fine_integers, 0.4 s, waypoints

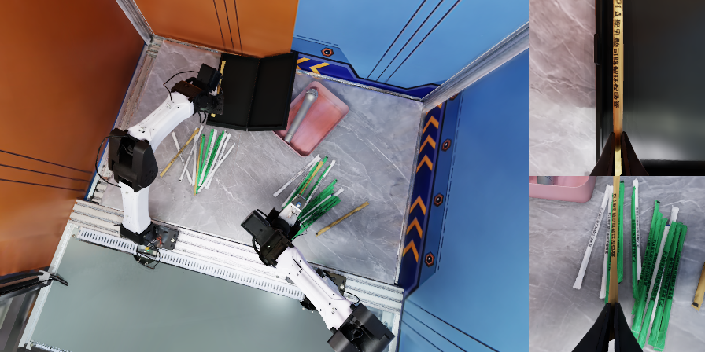R 199 -151 84, 57 -20 -79, -35 -94 -2, 6. L 520 214 45, 35 5 -94, 11 -99 -1, 7. Camera 164 -76 900, 16 4 -99, 25 -97 0
19944,-15148,8351,28338,-5265,9672,601,52011,21393,4503,-30546,-1609,-5502,732

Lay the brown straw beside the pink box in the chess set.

20449,-15282,9440,27958,-5436,10178,476,52067,21189,2647,-30815,-1337,-5330,436
